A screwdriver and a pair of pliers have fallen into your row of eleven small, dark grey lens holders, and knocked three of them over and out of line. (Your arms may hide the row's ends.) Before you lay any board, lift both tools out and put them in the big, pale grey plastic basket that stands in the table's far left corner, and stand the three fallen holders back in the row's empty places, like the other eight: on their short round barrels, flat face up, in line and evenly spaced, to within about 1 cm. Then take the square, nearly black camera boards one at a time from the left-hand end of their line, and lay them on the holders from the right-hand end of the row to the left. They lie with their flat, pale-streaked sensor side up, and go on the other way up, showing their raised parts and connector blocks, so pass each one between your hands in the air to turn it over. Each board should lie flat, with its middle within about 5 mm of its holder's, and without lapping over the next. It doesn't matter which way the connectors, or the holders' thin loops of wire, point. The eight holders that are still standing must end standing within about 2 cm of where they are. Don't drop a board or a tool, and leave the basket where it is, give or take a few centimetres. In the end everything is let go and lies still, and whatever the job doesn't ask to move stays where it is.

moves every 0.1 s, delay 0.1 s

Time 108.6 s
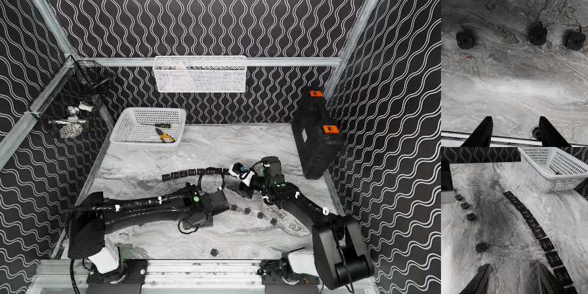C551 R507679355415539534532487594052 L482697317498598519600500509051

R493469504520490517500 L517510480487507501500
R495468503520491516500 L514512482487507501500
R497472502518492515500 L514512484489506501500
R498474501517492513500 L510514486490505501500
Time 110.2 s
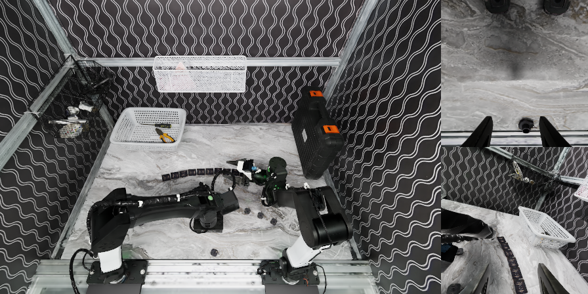C551 R504667359403500524522466591052 L488704313501600503600499499051

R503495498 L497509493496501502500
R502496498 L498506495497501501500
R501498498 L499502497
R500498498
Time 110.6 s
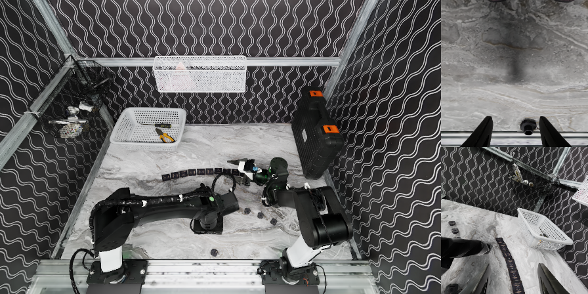C551 R504666359403499524522464590052 L488707311500600500600500498051

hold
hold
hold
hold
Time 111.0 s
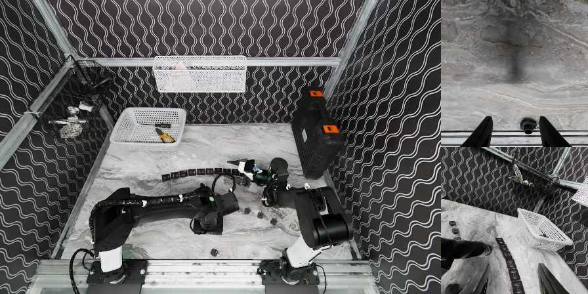C551 R504666358403499524522463590052 L488707311500600499600500498051

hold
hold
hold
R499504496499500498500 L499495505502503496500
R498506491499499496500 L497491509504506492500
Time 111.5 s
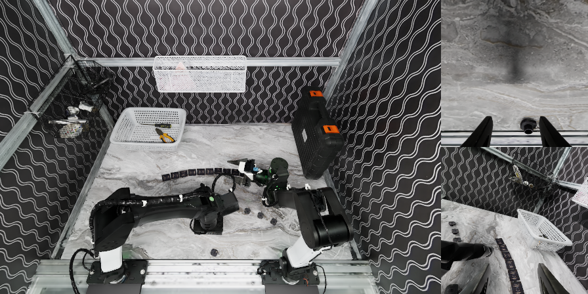C551 R504665358403499524522463590052 L488707311500600500600500497051

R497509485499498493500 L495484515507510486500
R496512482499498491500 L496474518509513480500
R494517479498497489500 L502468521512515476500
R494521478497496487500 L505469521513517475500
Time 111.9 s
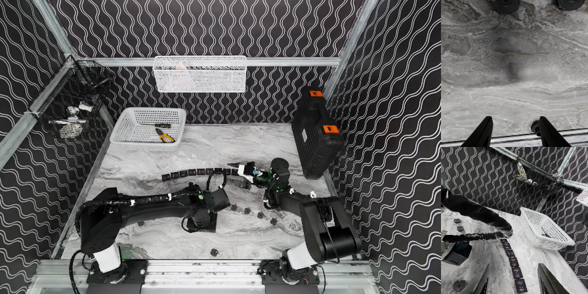C551 R504665353402504522518461590052 L483704315511599504599489488051

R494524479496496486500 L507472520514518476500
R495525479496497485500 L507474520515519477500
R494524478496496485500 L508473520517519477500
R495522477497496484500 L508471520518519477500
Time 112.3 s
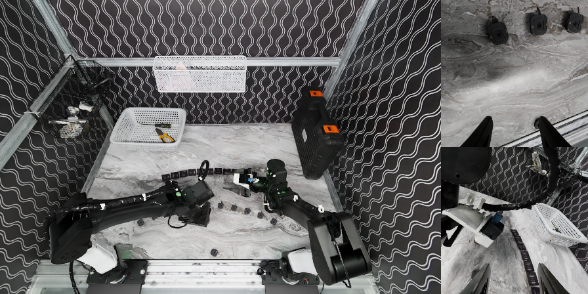C551 R502670345403517518510461592052 L481699321531594512592474472051

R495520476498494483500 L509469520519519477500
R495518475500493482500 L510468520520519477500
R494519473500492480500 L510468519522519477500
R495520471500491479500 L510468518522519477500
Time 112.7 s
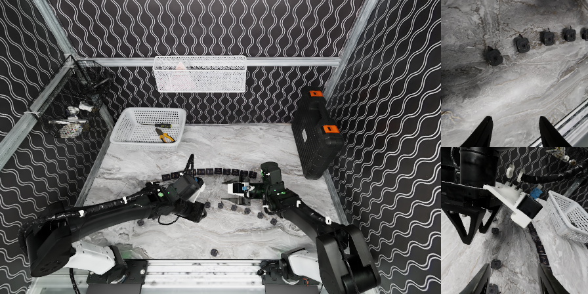C551 R500675337406532511497461592052 L479695326548586519582464454051

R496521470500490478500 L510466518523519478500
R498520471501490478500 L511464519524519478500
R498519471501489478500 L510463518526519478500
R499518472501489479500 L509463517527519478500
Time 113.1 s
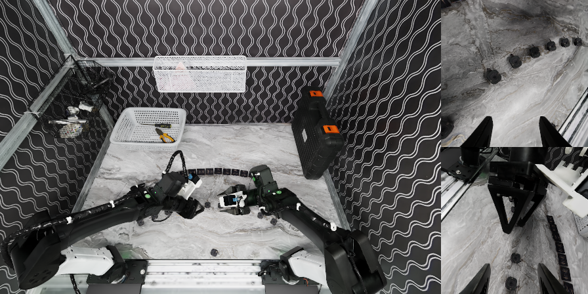C551 R497680327414551501479463591052 L478691331563574524568462438051

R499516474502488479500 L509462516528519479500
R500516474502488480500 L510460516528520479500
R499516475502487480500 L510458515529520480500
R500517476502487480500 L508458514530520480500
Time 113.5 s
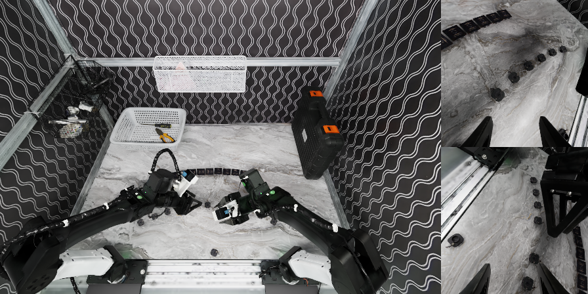C551 R496684318425565492461466586052 L477687336576560527554466423051

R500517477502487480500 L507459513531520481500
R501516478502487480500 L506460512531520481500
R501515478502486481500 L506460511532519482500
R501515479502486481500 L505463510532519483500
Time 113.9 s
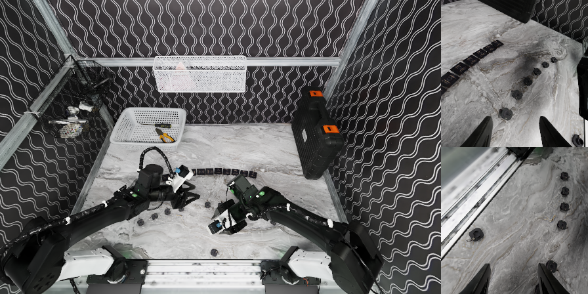C551 R494689311440578484444473578052 L476681342586543527538479410051

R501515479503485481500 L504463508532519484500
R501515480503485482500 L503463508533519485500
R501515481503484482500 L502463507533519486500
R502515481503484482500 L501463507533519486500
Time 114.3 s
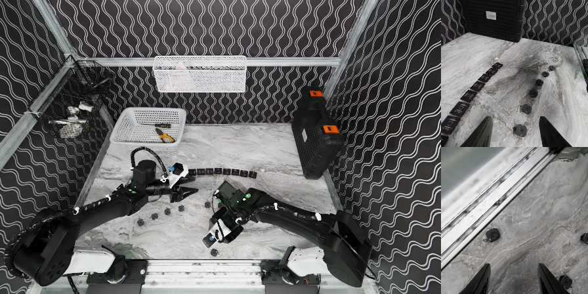C551 R493693304456587479429481567052 L475676346593528523524496403051

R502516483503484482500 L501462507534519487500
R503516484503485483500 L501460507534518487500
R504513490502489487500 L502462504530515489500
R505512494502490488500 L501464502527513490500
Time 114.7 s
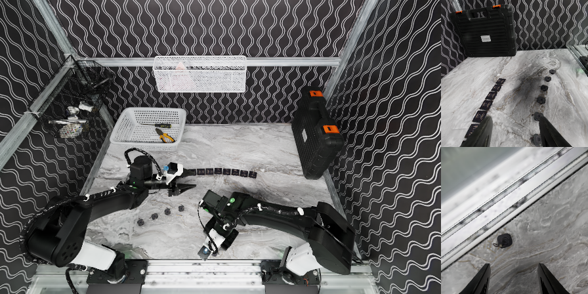C551 R492698298472593476418490556052 L474672350598515515512516402051

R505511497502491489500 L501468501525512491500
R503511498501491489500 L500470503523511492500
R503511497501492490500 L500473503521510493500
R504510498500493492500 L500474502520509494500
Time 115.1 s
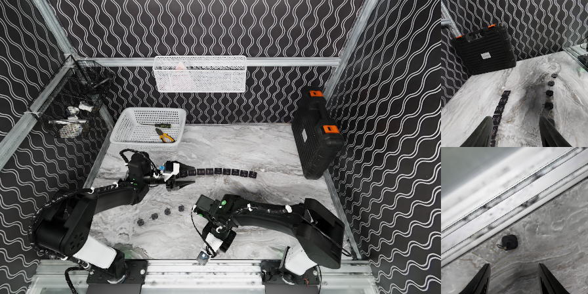C551 R492702298481596477414495550052 L474668352599508509506529405051

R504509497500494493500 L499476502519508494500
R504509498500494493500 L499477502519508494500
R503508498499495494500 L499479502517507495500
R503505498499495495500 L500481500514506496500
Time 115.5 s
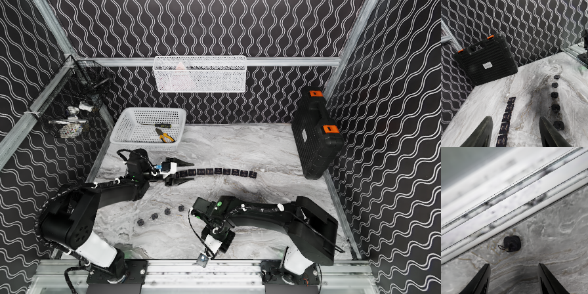C551 R492705298486596478412498547052 L474666353600504504502539408051

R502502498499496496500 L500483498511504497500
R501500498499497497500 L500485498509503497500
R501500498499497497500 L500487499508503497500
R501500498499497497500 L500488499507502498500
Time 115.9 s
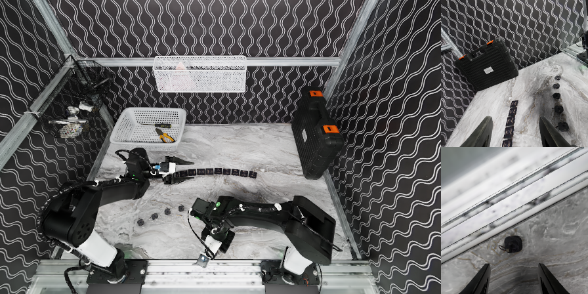C551 R492705298487597478411499546052 L474664353600502502501544410051

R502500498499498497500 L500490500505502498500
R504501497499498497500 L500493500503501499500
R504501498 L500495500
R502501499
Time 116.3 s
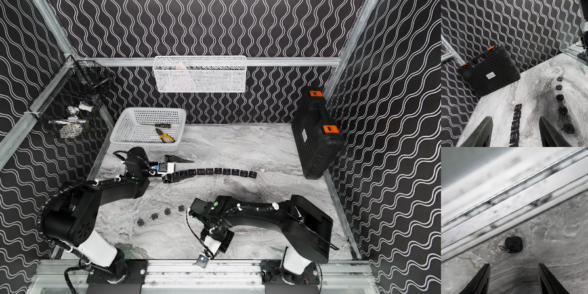C551 R493705298490597477410501544052 L474661353600500500500549413051

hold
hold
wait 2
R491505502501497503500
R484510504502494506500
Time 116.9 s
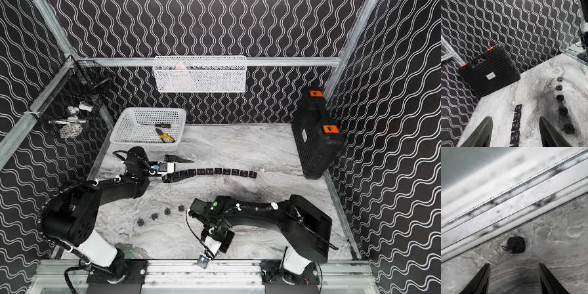C551 R493705298491597477410502544052 L474661353600500500500549413051

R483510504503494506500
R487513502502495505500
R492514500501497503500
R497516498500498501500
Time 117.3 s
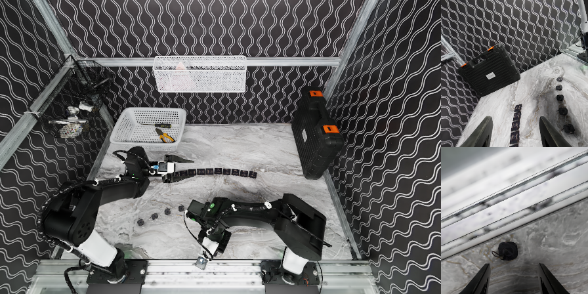C551 R489709298489597477408498539052 L474661353600501500500548412051

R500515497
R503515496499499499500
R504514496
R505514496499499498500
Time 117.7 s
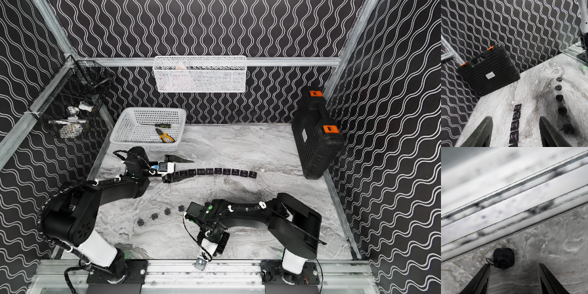C551 R489712298490597477407499538052 L474662353600501500500548412051

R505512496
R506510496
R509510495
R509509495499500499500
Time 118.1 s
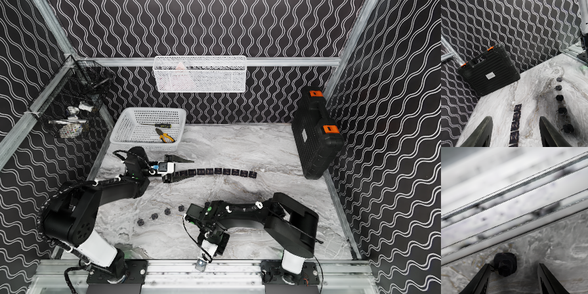C551 R490714297491597476407501537052 L474661353600501500500548412051

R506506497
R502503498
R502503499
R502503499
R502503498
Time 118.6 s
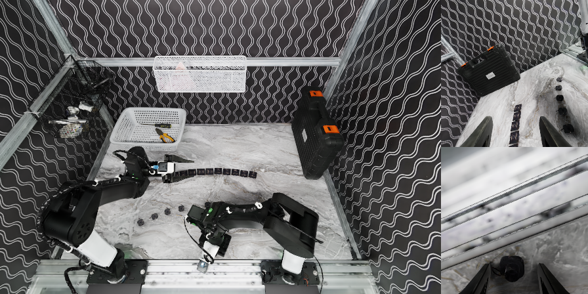C551 R491715296492597476407502537052 L474661353600501500500548412051

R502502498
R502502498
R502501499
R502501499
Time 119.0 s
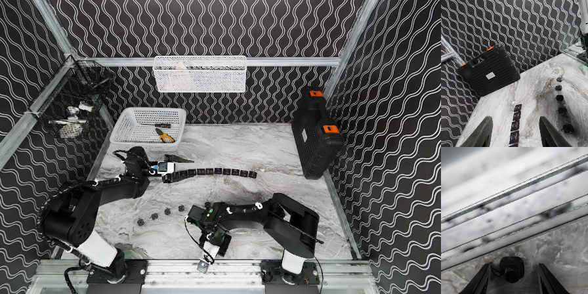C551 R491715296491597476407501537052 L474661353600501500500548412051

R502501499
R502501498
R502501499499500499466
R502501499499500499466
